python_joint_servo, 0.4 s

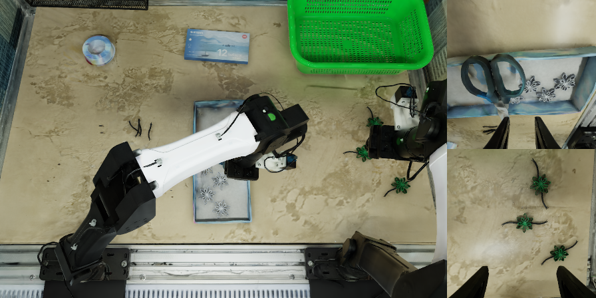R joints -17 71 58 -61 -3 -13, 247 -374 147, 27 -3 -96, -8 -100 1, 71. L joints -61 129 117 -87 -7 32, 212 -37 108, 1 18 -98, -100 7 1, 30. Camera 1 -2 870, 31 -1 -95, 0 -100 1
right.servo_j([-0.298, 1.233, 1.009, -1.061, -0.056, -0.222])
right.gripper.move(0.071)
left.servo_j([-1.063, 2.243, 2.047, -1.525, -0.118, 0.566])
left.gripper.move(0.030)

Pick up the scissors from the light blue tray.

right.servo_j([-0.330, 1.525, 1.092, -1.075, -0.106, -1.147])
right.gripper.move(0.070)
left.servo_j([-1.064, 2.298, 1.886, -1.307, -0.119, 0.574])
left.gripper.move(0.029)
